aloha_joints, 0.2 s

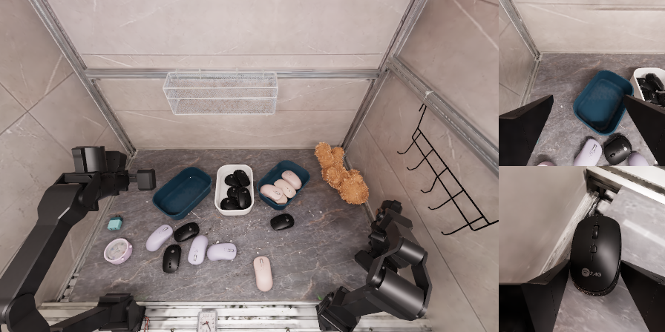R joints -38 90 50 -45 23 110, 168 -523 50, -18 -37 -91, -53 82 -23, 56. L joints 0 71 73 -44 1 0, 356 305 283, 76 -1 -65, 0 -100 1, 86. Camera -48 -56 803, 65 -1 -76, -1 -100 0
[0.004, 1.234, 1.280, -0.760, 0.013, 0.001, 1.00, -0.670, 1.566, 0.876, -0.787, 0.407, 1.922, 0.65]

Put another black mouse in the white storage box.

[0.004, 1.234, 1.280, -0.760, 0.013, 0.001, 1.00, -0.639, 1.528, 0.891, -0.850, 0.412, 1.962, 0.53]
